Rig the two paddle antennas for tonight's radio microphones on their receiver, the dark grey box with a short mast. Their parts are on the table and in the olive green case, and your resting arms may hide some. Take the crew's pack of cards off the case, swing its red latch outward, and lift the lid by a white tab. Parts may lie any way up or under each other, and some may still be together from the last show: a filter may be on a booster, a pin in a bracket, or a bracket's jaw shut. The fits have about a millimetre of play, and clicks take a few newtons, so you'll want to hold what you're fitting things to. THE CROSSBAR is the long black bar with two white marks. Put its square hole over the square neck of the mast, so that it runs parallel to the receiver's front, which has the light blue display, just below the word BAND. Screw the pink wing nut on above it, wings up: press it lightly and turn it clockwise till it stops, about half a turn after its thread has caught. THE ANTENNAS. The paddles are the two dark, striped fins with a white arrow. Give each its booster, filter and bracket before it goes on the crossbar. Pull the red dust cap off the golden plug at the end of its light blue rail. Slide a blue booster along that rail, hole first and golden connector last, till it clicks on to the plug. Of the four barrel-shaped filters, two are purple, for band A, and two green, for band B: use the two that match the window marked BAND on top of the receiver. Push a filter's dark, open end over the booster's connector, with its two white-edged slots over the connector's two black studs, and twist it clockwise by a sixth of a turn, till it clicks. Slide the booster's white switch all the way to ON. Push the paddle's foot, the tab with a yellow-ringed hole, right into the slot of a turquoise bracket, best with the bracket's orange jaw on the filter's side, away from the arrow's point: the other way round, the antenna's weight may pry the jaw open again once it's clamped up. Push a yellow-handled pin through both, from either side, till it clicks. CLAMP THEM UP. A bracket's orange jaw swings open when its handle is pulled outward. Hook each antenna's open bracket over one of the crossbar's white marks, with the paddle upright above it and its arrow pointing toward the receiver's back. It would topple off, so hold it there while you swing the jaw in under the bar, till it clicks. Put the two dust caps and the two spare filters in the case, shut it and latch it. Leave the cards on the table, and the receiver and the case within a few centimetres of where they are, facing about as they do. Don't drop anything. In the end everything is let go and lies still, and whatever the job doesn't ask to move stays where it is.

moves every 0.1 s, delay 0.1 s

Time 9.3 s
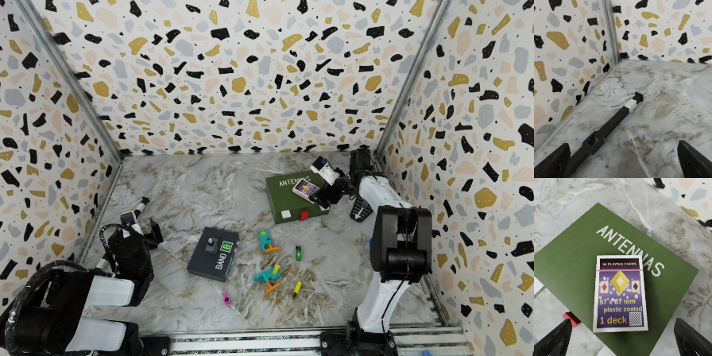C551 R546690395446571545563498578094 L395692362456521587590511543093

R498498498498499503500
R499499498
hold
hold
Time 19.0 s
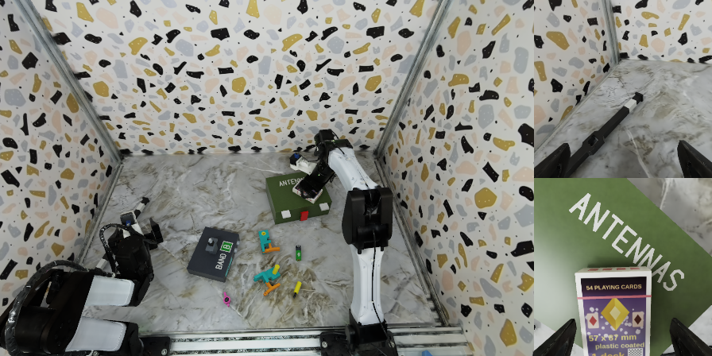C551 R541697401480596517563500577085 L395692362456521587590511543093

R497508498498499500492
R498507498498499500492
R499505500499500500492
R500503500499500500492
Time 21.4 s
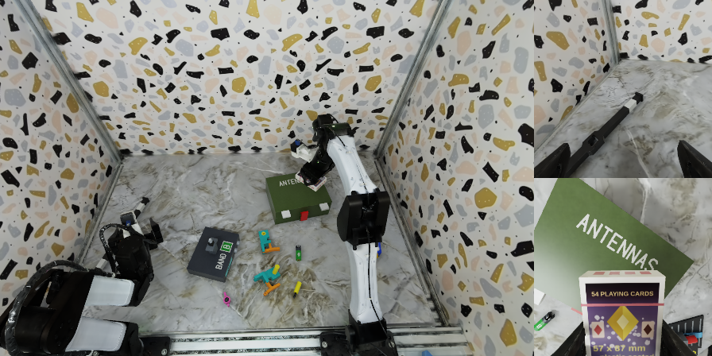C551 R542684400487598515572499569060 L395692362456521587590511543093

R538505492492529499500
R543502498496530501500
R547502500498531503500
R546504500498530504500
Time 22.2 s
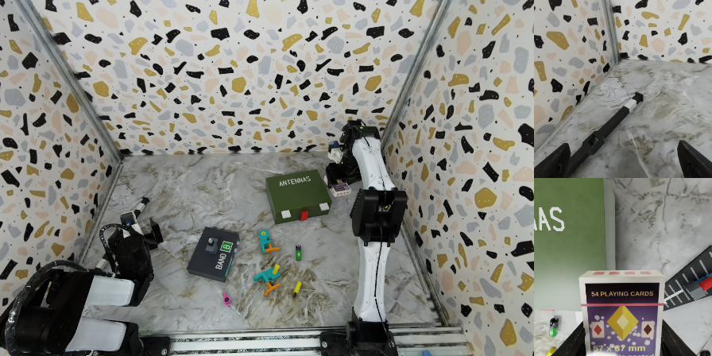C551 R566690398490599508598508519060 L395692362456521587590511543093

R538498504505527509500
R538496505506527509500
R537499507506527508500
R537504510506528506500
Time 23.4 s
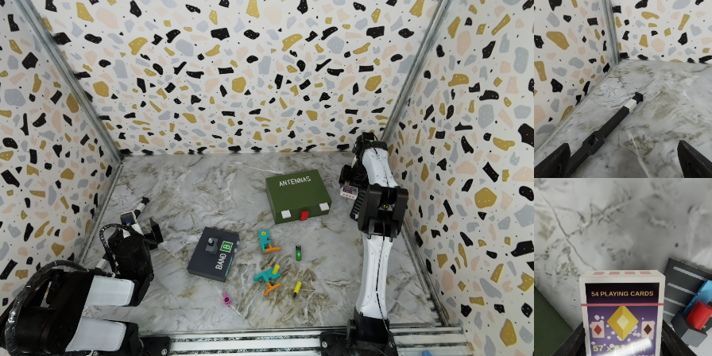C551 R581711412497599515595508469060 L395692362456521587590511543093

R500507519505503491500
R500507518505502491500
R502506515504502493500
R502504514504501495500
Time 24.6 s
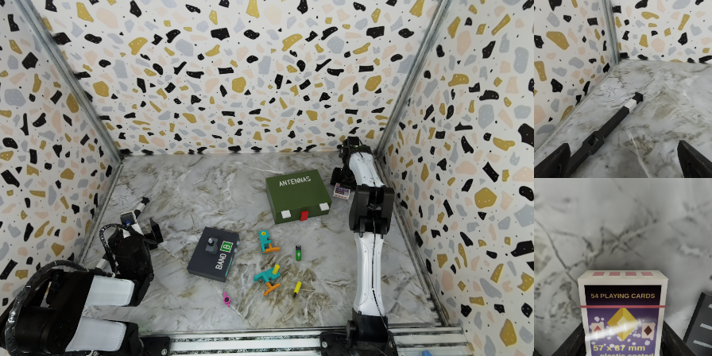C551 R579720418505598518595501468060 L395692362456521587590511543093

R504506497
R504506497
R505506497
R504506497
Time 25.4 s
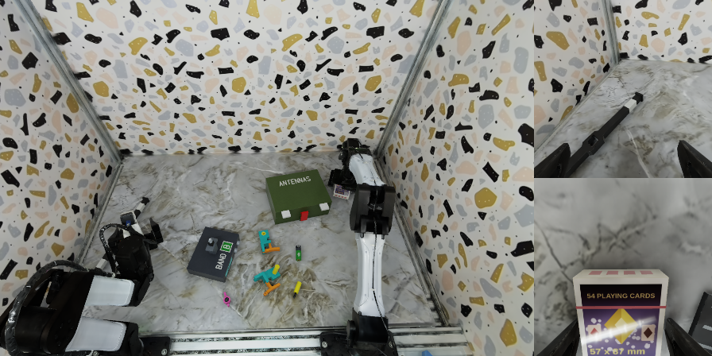C551 R579721418506598519595501468077 L395692362456521587590511543093

R502502500
R502502500
R502501500
R502502500
R502502500
R502502500
R502501500
R502501500
R502501500
R502501500
R502501500
R502501500
R502501500
R502501500
R502501500
R501491497
R500480495
R496462495502499498500
R492445494504497498500
R486424495508495497500
R484427498510495499500
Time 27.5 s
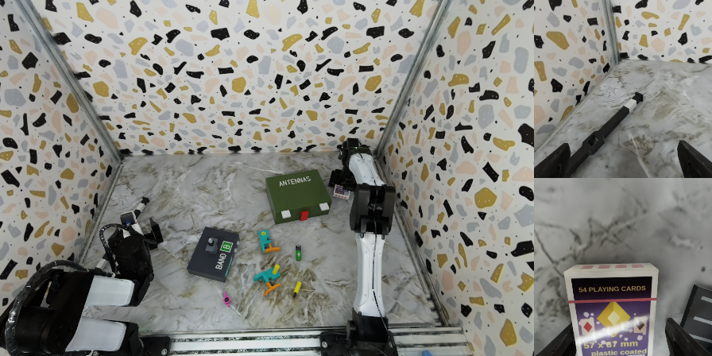C551 R580719416509598517594497467077 L395692362456521587590511543093

R478417499513493499500
R476416496513492499500
R475414492513491498500
R480431492510492499495
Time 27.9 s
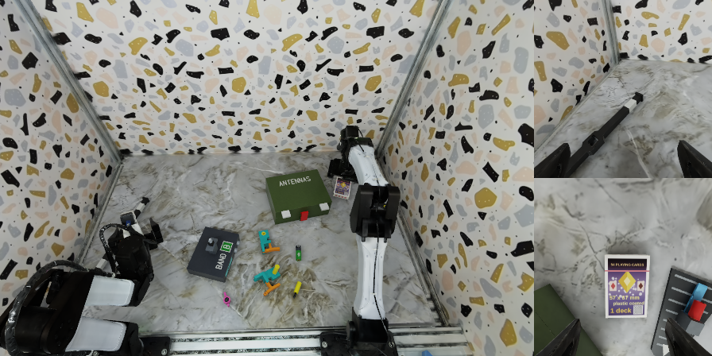C551 R575701416512595527595496470077 L395692362456521587590511543093

R476431486510490499495
R472432480510489499492
R464443473507487500492
R458450470506485502492
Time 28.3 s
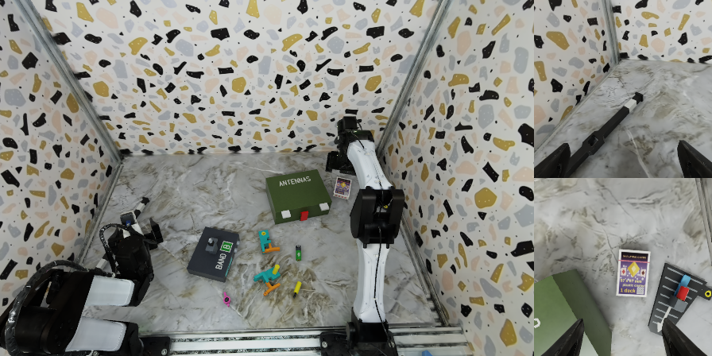C551 R570687413513593534597495477069 L395692362456521587590511543093

R457461470504484502492
R459475469502485503492
R460484469501485504492
R460487468500485505492
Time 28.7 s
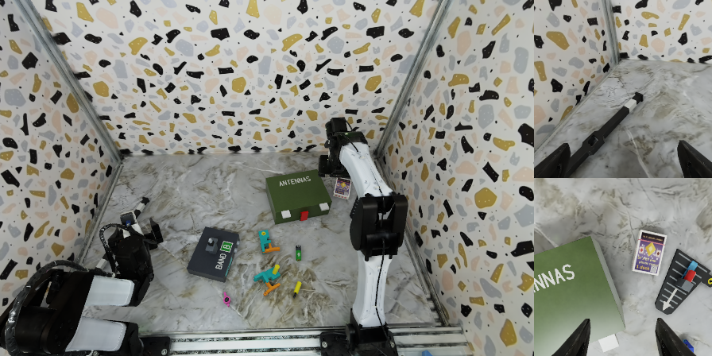C551 R559683403510594533599493489058 L395692362456521587590511543093

R470482480503488506492
R470482481503488507492
R470486477503488507492
R465492468500487507492
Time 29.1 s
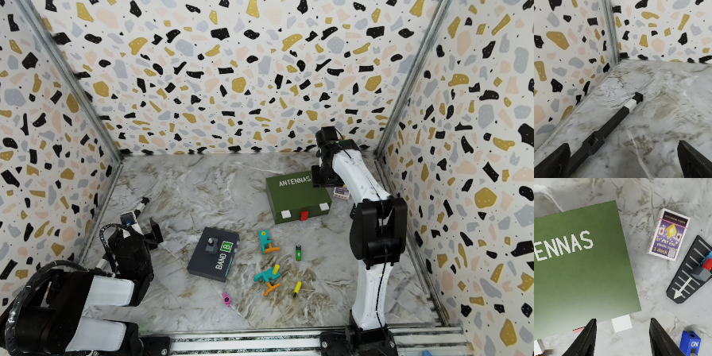C551 R552686395508595529600493498046 L395692362456521587590511543093

R469487477502488507493
R470489479502488507500
R474492479502489508500
R474497475501489507500
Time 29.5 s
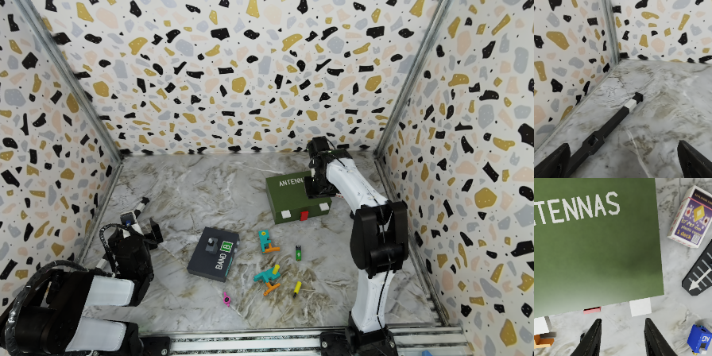C551 R546690386505597525600493507039 L395692362456521587590511543093

R473494478501489507500
R476493487503491508500
R481493493504493508500
R484493496504494507500
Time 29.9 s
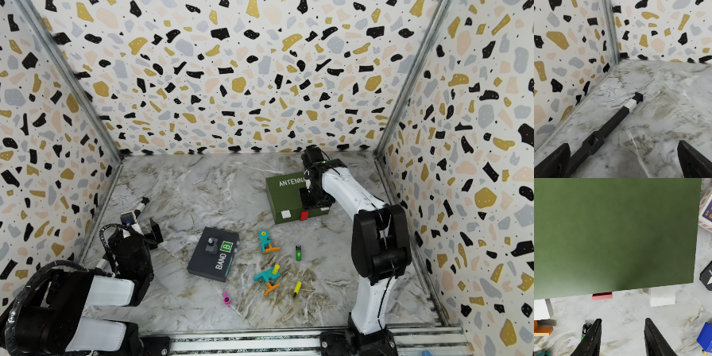C551 R541695379503598522599494513039 L395692362456521587590511543093

R485492498504494507500
R484490499504494507500
R485490498504494507500
R485490497503494507500
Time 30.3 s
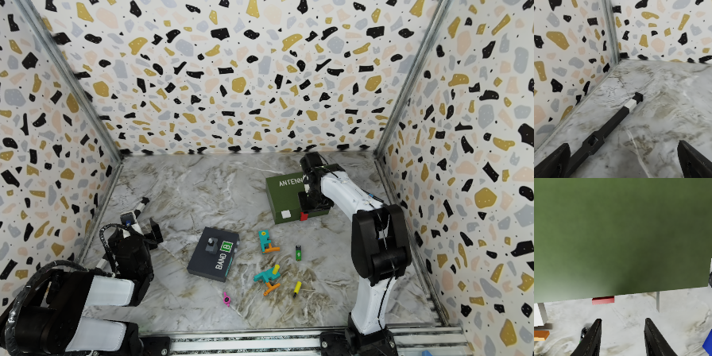C551 R541699379502598522599494514039 L395692362456521587590511543093

R485491497503494507500
R485489498503495507500
R486487498503495507500
R486485498503495507500
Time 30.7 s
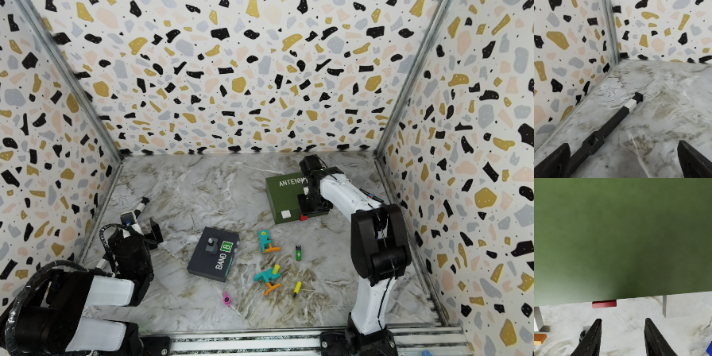C551 R540701378502598522599494515039 L395692362456521587590511543093

R487484498503496507500
R487484497502496507500
R487484497502496506500
R487484497502496506500
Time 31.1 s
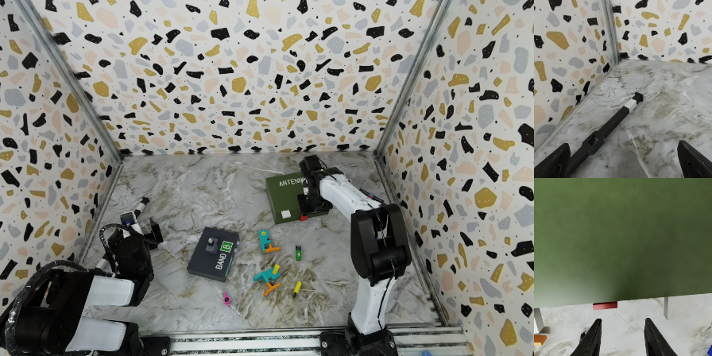C551 R540701379501597522599495516039 L395692362456521587590511543093

R489484498502496506500
R493487498502497504500
R497492499501498502500
R499497500
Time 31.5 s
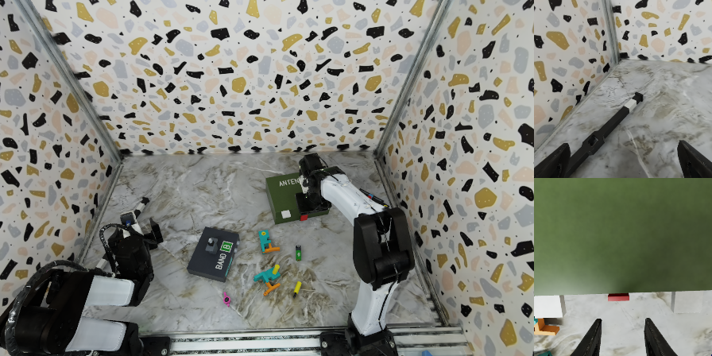C551 R537697378496597524598499519039 L395692362456521587590511543093

hold
hold
R500500502
R500500502
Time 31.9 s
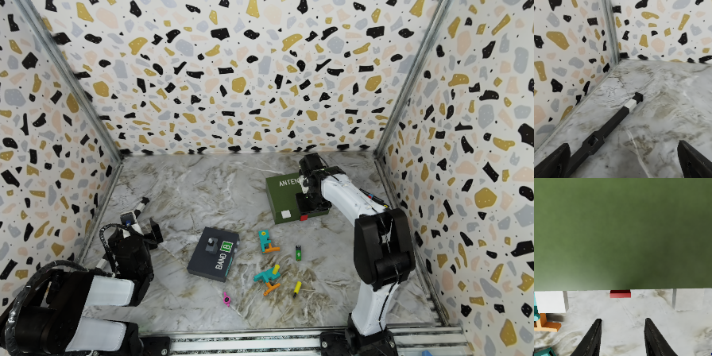C551 R537697377495597524598500520039 L395692362456521587590511543093

R500500503
R500500502
R500500502
hold
R501502501
R499511503
R498518505
R498522506
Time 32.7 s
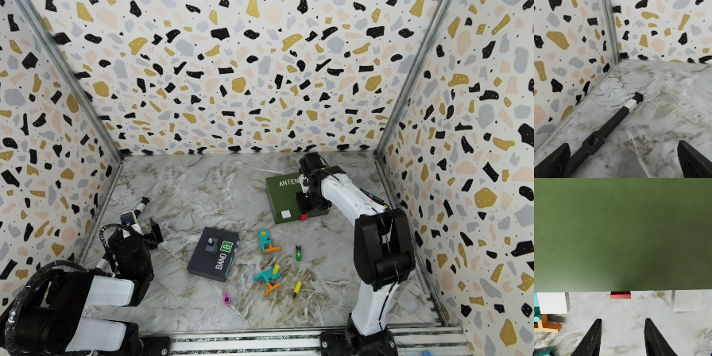C551 R537696378495597525598500520039 L395692362456521587590511543093

R498526504
R499526502
R500525500
R500522499
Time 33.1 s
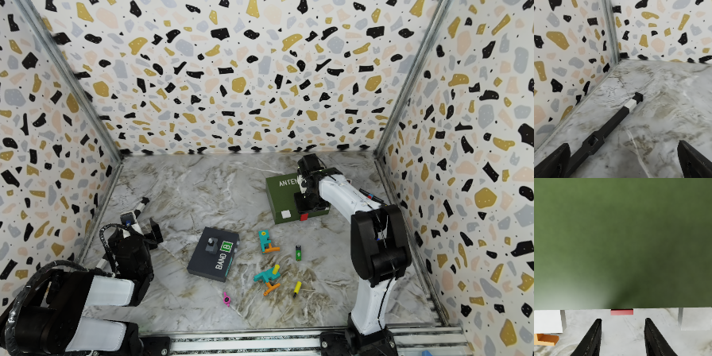C551 R536700381495596526598500520039 L395692362456521587590511543093

R500521498
R501521498
R501522498
R501523498
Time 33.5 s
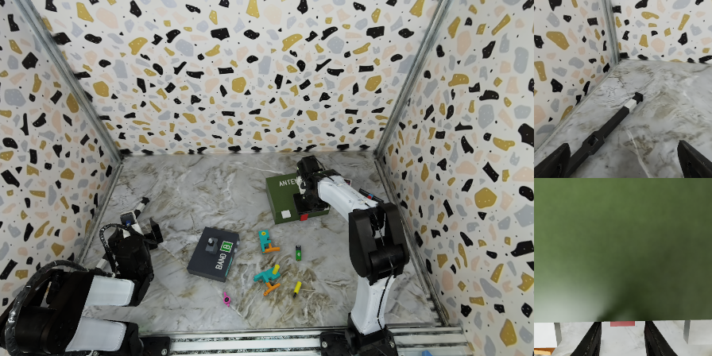C551 R536703382495596527598500520039 L395692362456521587590511543093

R501520497
R501516497
R501514498
R501513498
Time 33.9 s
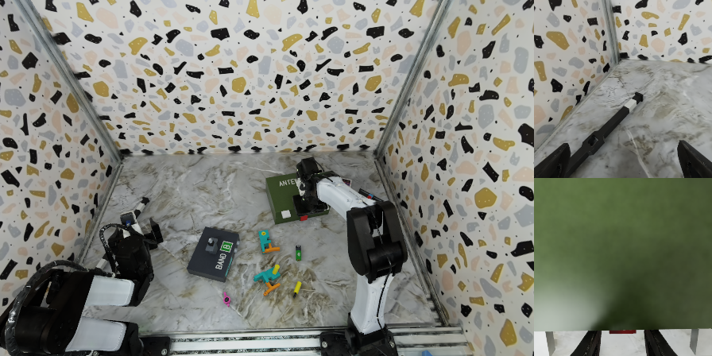C551 R536705382495597526598500520039 L395692362456521587590511543093

R501513498499500500495
R501513498498500500495
R501512498498500499494
R501507498499500499494
R501503499500500500494
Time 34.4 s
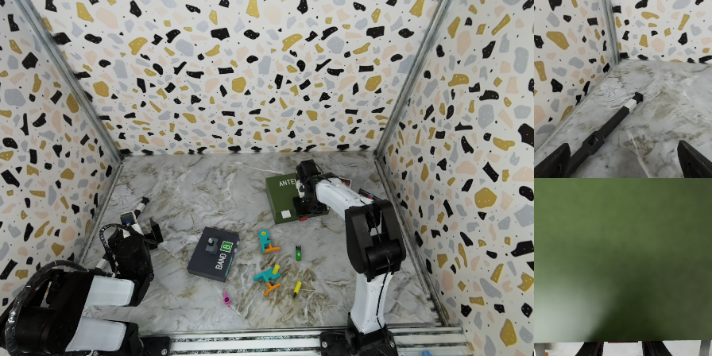C551 R536708381495597524598500520032 L395692362456521587590511543093

R501500500500500500494
R501498500500500500494
R501498500500500500494
R501498500500500500494
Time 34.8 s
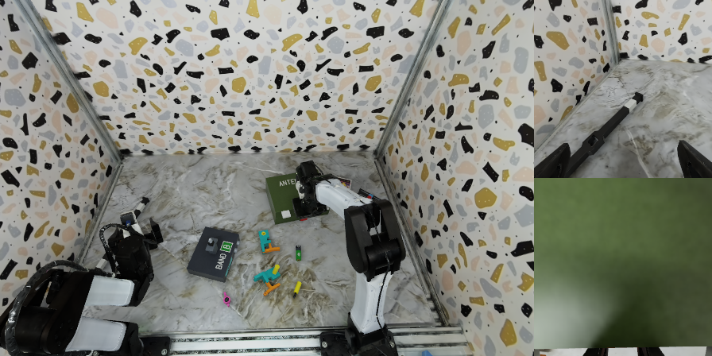C551 R536709381495597524598500520024 L395692362456521587590511543093

R501498500500500500495
R500498500500500500495
R500498500500500500507
hold
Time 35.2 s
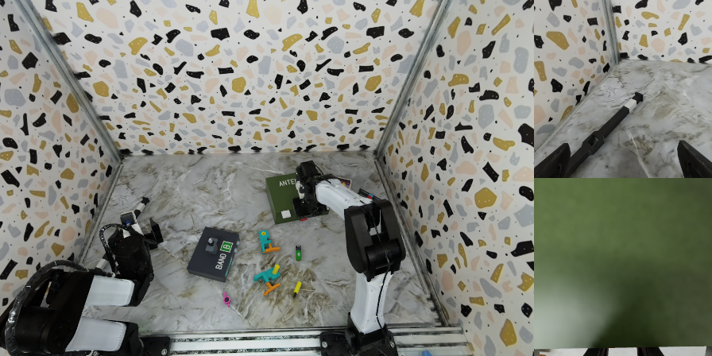C551 R536709381495597524598500520024 L395692362456521587590511543093

hold
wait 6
R501499496507500501500
R502499492515500503500
R503501489521500504500
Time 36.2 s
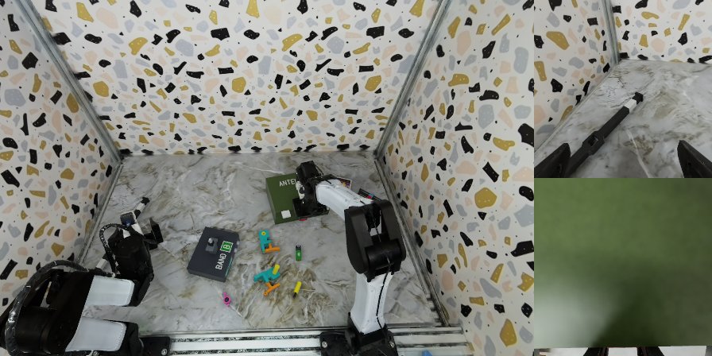C551 R536709381494596527598500520024 L395692362456521587590511543093

R503501489524500504500
R503503489522500503500
R503504489519500503500
R503504490516501502500
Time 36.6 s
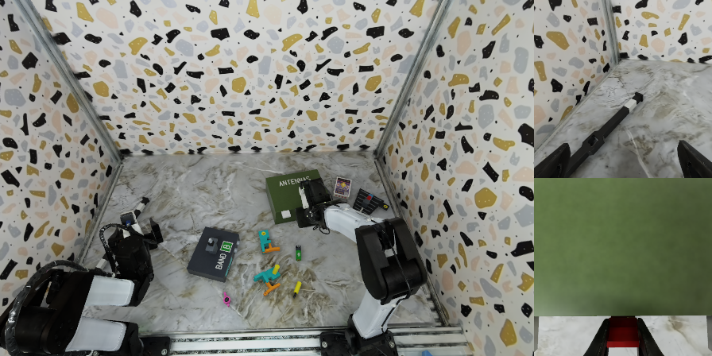C551 R536709379488586550598501521024 L395692362456521587590511543093

R503505489514501502500
R503507489514501502500
R503509487514500501500
R503509488509500500500
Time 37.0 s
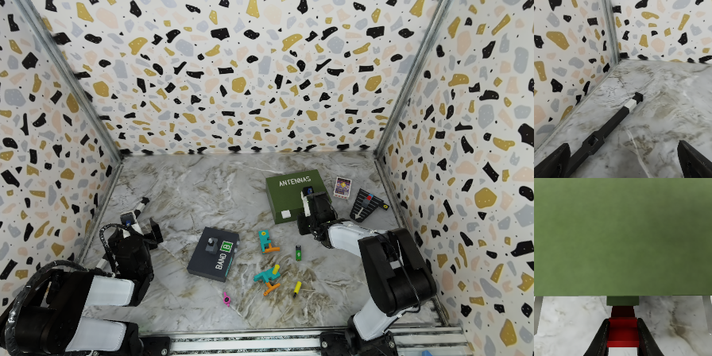C551 R536709377485575565598501521024 L395692362456521587590511543093

R503508489504501499500
R503507490
R503508490
R503508490
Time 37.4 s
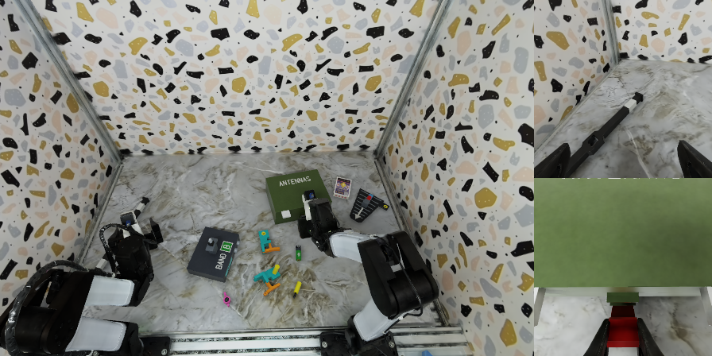C551 R537710377484570570598501521024 L395692362456521587590511543093

R503508490498500498514
R503507491498500498514
R502504495499500499510
R499493505
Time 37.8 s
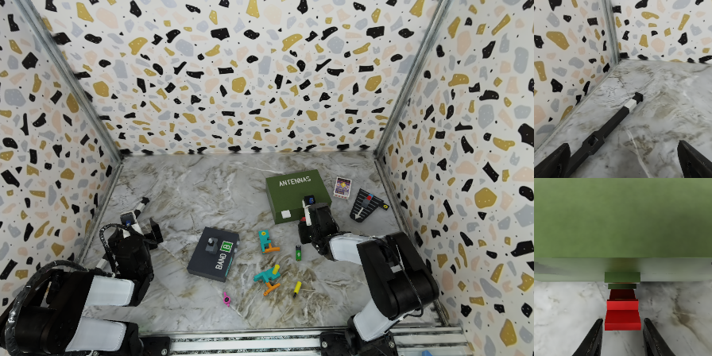C551 R538714372487574566598499521037 L395692362456521587590511543093

R498490508504500502500
R497491508504500502500
R497492507503500502500
R498493507503500502500
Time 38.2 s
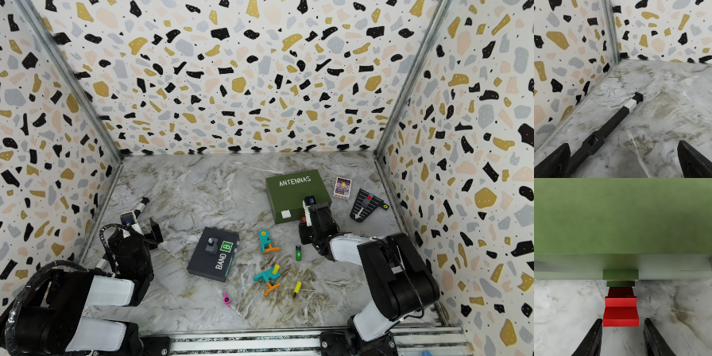C551 R538713372487574566598499520037 L395692362456521587590511543093

R498494506
R498494506
R498496504
R498497503
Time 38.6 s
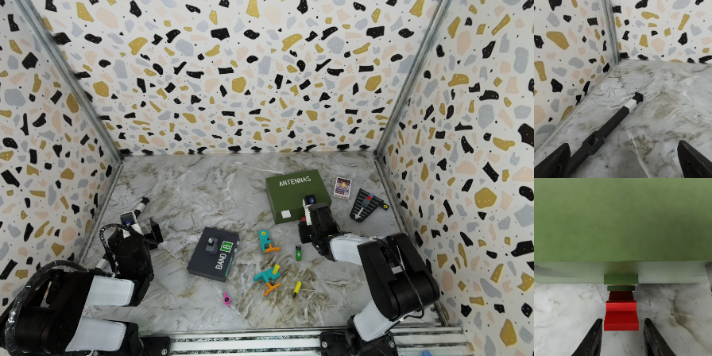C551 R538712373486572568598499520037 L395692362456521587590511543093

R499499501
hold
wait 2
R501493493
R502486486
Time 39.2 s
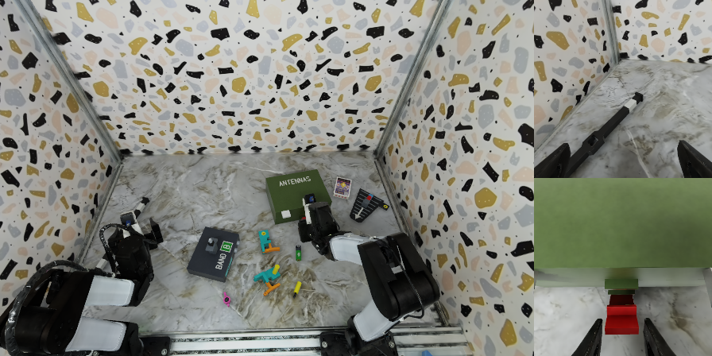C551 R537711374486571569598499521038 L395692362456521587590511543093

R506476478498500499500
R511474470495500498500
R522477481486500495500
R532480495479500493500
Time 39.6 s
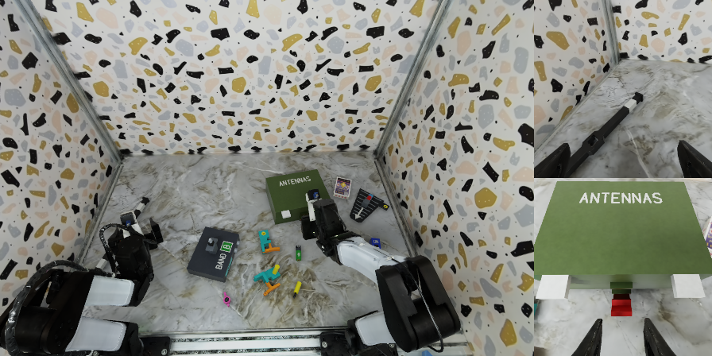C551 R538699371485567572598500521038 L395692362456521587590511543093

R541480508474500493500
R544486505471499494500
R529512493472497495500
R514530484475495497500
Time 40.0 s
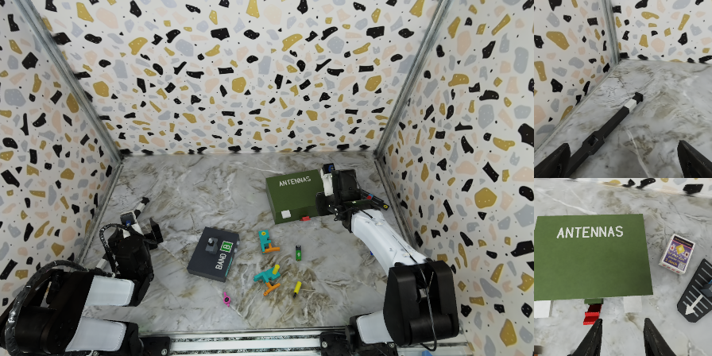C551 R551683381491575566599498516038 L395692362456521587590511543093

R503539480480495498500
R500534485485496499500
R500524493490497499500
R501521497492498500500
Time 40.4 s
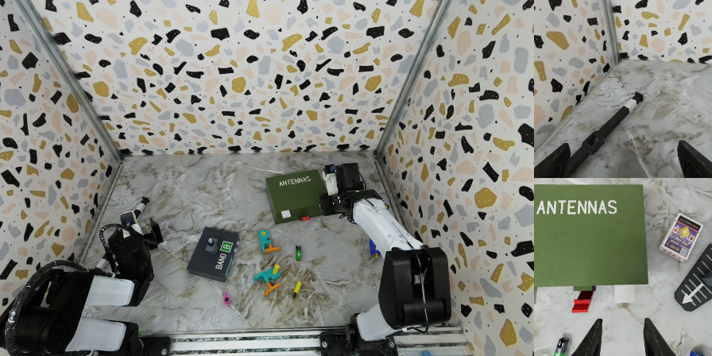C551 R553688379491583554598499519038 L395692362456521587590511543093

R502520499492499500500
R503518499493499500500
R503514498494499500500
R502512496495499500500
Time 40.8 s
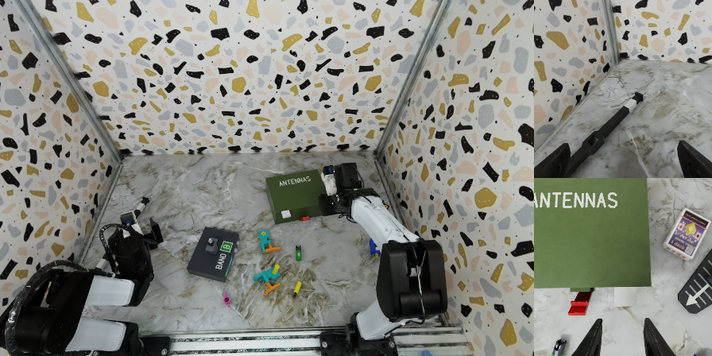C551 R553691380490585552598499520038 L395692362456521587590511543093

R502511496495499500500
R502511495495499500500
R502511495495499500500
R502510495495500499500
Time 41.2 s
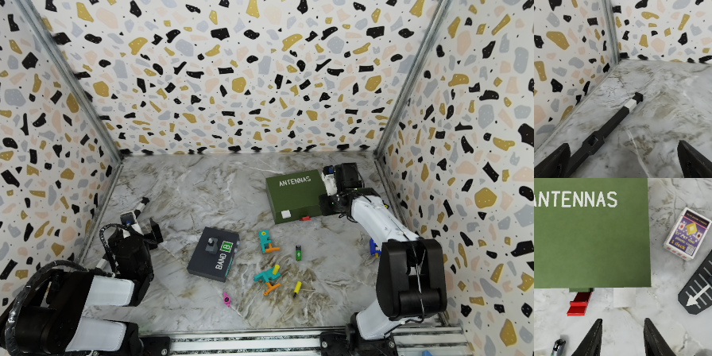C551 R553692380490585551598500520038 L395692362456521587590511543093

R501508496496500499500
R500504497
R500501498
hold
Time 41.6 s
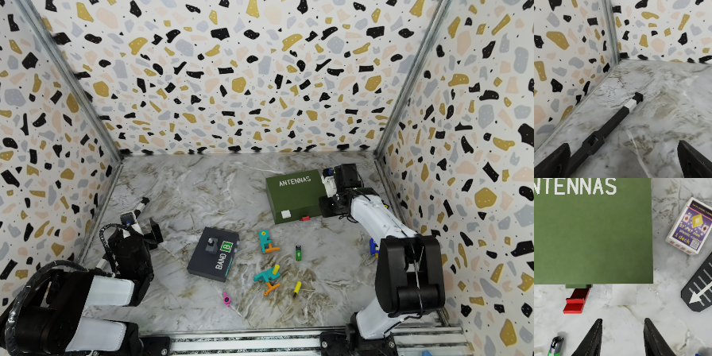C551 R553694379490587548598500521038 L395692362456521587590511543093

hold
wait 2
R500506506
R499511510
R499513512
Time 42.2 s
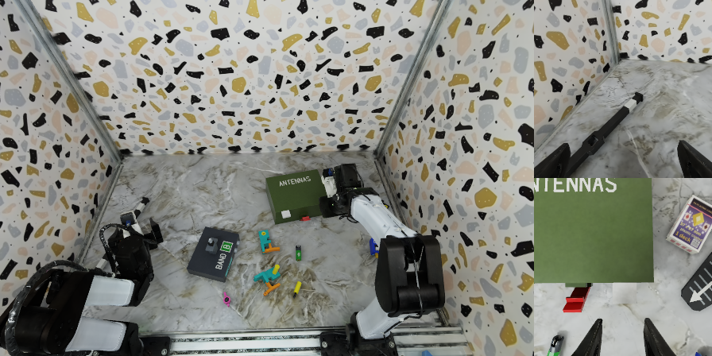C551 R553695379490588547598500521038 L395692362456521587590511543093

R499512512
R499507512503501500500
R499506512504501500500
R499504510503501500500
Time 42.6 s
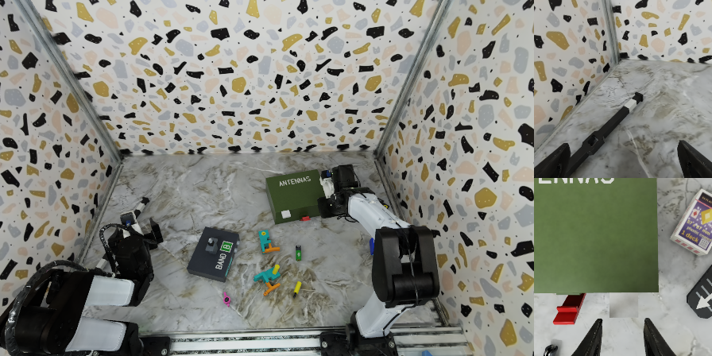C551 R553699381490588546598500521038 L395692362456521587590511543093

R499506508
R499507507
R499508508
R499508507
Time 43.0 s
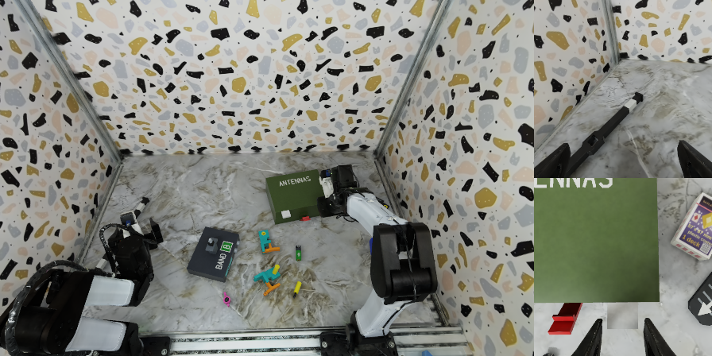C551 R553701383490588547598500521038 L395692362456521587590511543093

R499505506
R499503505
R499502504
R499502503
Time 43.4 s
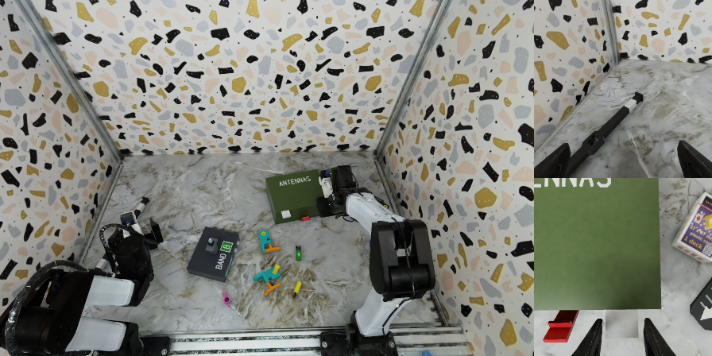C551 R553702384490588547598500521038 L395692362456521587590511543093

R499502502501501500495
R499502502501501500495
R499502501501501500495
R499502500500501500495
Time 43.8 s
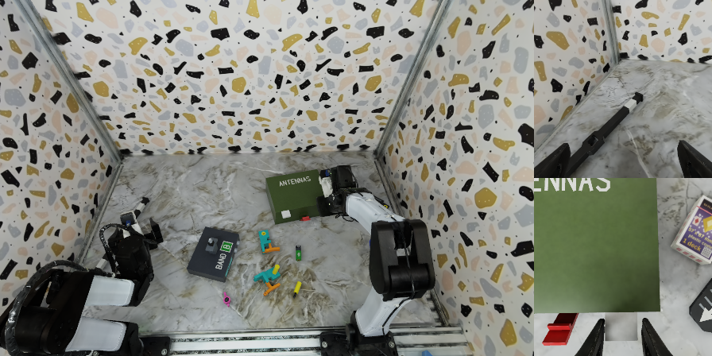C551 R553702385490587548598500520033 L395692362456521587590511543093

R499502499500500500495
R500503498499500500495
R501503498499500500495
R501503498499500500495
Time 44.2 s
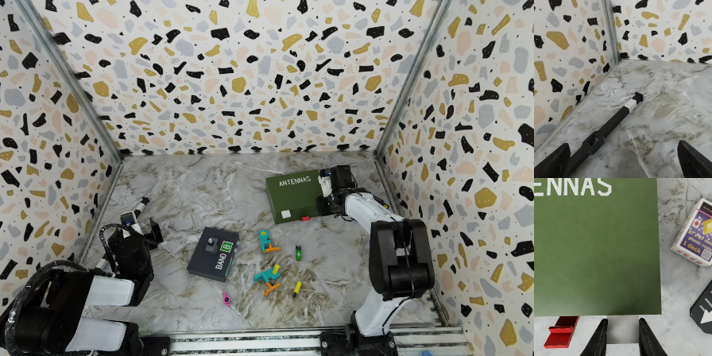C551 R553702385490587549598500520028 L395692362456521587590511543093

R501503498499500500495
R501503498499500500495
R501503498499500500508
R501503498
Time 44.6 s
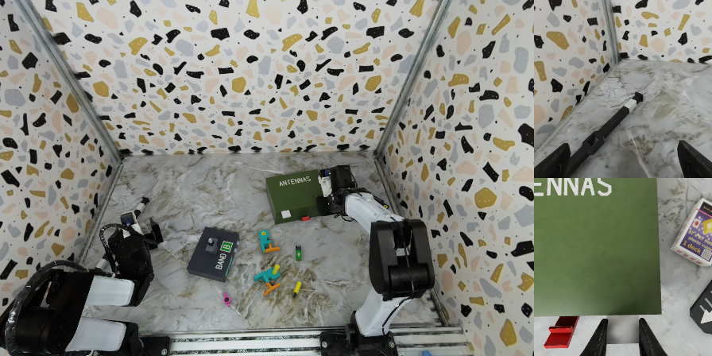C551 R553702385490587549598500520028 L395692362456521587590511543093

R501503498
R500503498
R500503498
R500503498
R500503498
R500503498
R500502498
R500502498
R500502498
R500502498
R500503498
R499489503502500501500
R498476507505500501500
R496458516508500502500
R495441524512500502500
R493427536516500503500
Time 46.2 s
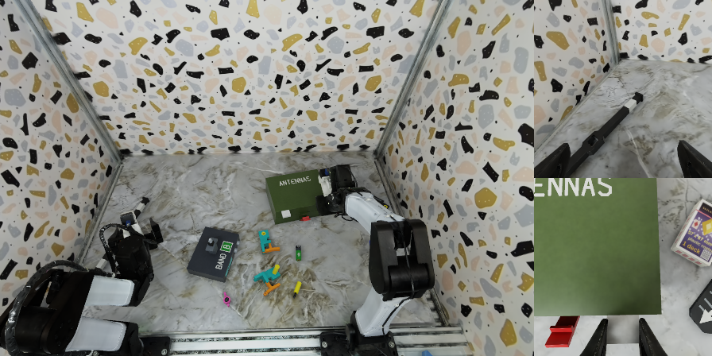C551 R553700385490587548598500520028 L395692362456521587590511543093

R494435533516501503500
R492430542520501504500
R490430552522501504500
R491436549521501504500
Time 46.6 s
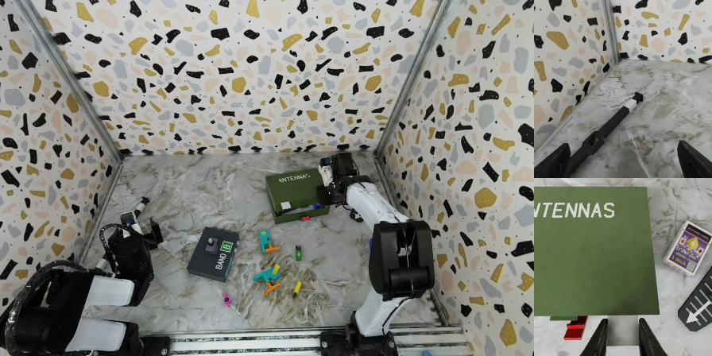C551 R552690389490586550598500521028 L395692362456521587590511543093

R490437557523501505500
R489446559522501505500
R488448565523501505500
R488455561521501504500
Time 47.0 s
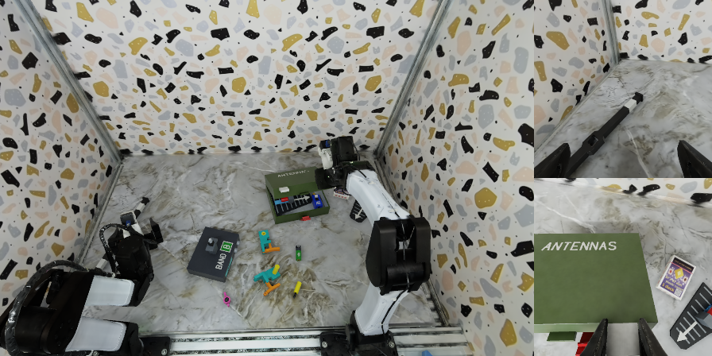C551 R550678401488579560598500520027 L395692362456521587590511543093

R488464552517500503508
R488463548516500503500
R488462545516500503500
R488466547516500503508
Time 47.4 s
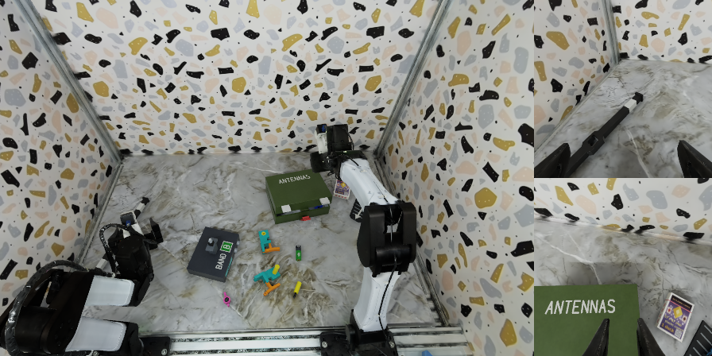C551 R547675417486571569598500520025 L395692362456521587590511543093

R488469545516500503500
R489471545515500503500
R491472532513500503508
R492471528513500502500
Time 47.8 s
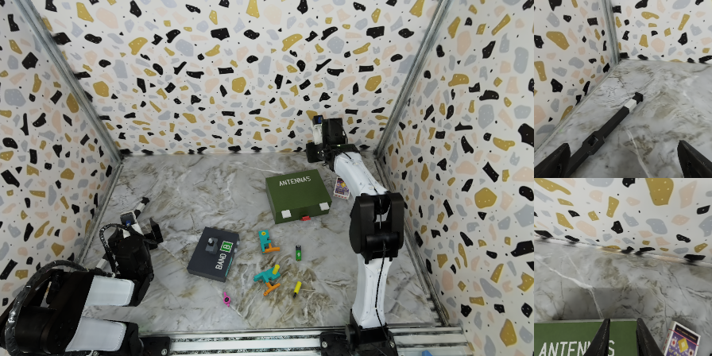C551 R545674429485565574598500520024 L395692362456521587590511543093

R492471525512499502500
R491470526513499502508
R492472524512499502500
R492474520511500502500
